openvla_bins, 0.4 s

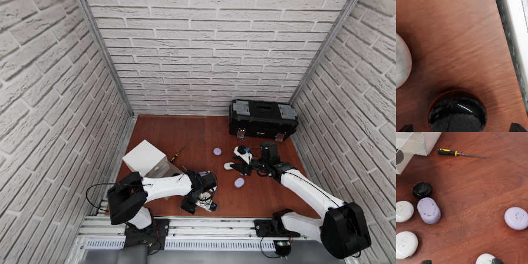R 182 152 807, -79 4 61, 41 -70 59, 43. L -28 351 795, -4 64 77, -41 69 -60, 72. Camera 877, 2 -63 -78

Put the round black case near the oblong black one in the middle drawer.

128 128 128 128 128 128 126 128 134 135 128 128 128 209
